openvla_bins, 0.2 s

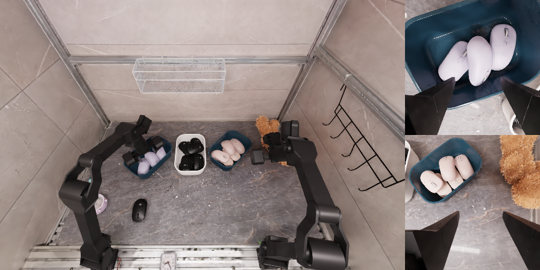R 279 94 719, -5 21 98, 99 -9 7, 65. L -271 107 831, 1 51 86, 81 -51 30, 68. Camera 803, 0 -65 -76

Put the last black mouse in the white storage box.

128 128 128 128 128 128 197 135 145 107 133 133 142 203
